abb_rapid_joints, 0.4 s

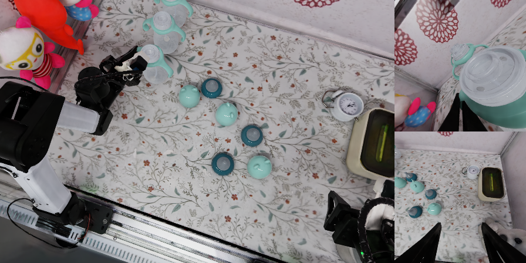R joints -5 46 52 -54 -7 -7, 236 -302 231, 69 6 -72, 9 -100 0, 72. L joints 2 118 36 74 9 44, 477 294 104, 98 -13 -12, -18 -72 -67, 6. Camera 156 7 762, 22 6 -97, 31 -95 1
T_ROB_R: MoveAbsJ [-4.9,45.8,52.1,-53.8,-7.3,-7.0], vmax, fine, tool0;
T_ROB_R: g_MoveTo 71.5;
T_ROB_L: MoveAbsJ [2.0,118.0,36.4,73.8,9.3,43.8], vmax, fine, tool0;
T_ROB_L: g_MoveTo 6.2;

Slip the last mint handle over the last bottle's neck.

T_ROB_R: g_MoveTo 72.1;
T_ROB_L: MoveAbsJ [2.0,118.1,36.0,74.1,9.1,43.6], vmax, fine, tool0;
T_ROB_L: g_MoveTo 0.0;
